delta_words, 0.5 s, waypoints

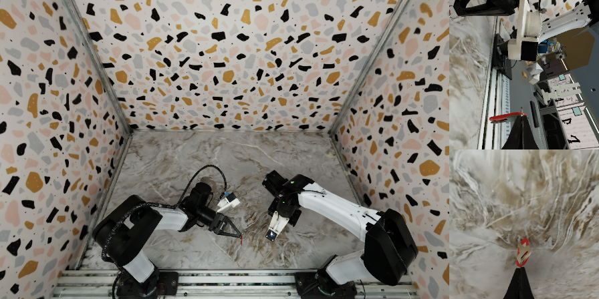R 223 790 318, 4 100 1, -82 3 58, 1. L 54 741 250, 87 9 -48, -12 -91 -39, 2. Camera 875, 1 76 64, 100 -2 0

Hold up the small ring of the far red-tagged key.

R left 23 down 28 near 31 tipnear 1 ccw 1 tipleft 2 close 1 L right 0 tipaway 0 close 2
